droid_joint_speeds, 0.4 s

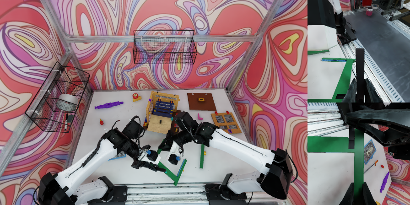R joints 48 80 64 -38 -36 -103, 163 23 213, -11 76 -65, 35 64 69, 14. L joints -40 66 55 -64 57 71, 68 58 226, -43 -74 -52, -88 48 3, 11. Camera -119 63 905, 63 -1 -77, -2 -100 -1

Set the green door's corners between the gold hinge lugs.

[-0.01, 0.01, 0.01, -0.01, -0.02, -0.01, 1.00, -0.03, 0.00, 0.05, -0.02, -0.01, -0.04, 1.00]
